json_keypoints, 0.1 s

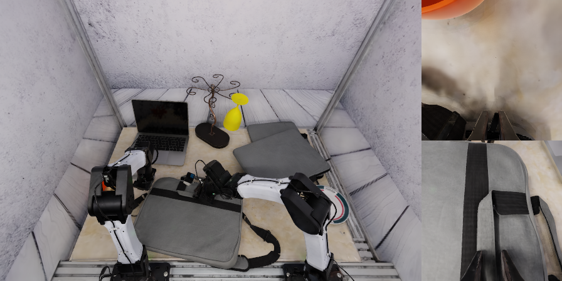R 287 120 67, 17 66 -73, 97 -25 0, 19. L 336 352 34, 1 17 -99, 99 -17 -2, 10. Camera -128 63 876, 66 0 -75, 0 -100 1
{"right": {"points": [266.9, 40.7, 154.8, 268.2, 124.9, 67.0, 306.2, 115.3, 67.1]}, "left": {"points": [334.8, 331.7, 152.6, 351.1, 349.6, 34.2, 321.8, 354.7, 34.6]}}

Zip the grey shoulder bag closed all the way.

{"right": {"points": [266.6, 39.1, 152.8, 271.0, 120.3, 63.2, 301.5, 112.3, 63.0]}, "left": {"points": [345.7, 325.8, 158.0, 358.0, 342.1, 39.3, 338.4, 346.2, 39.6]}}
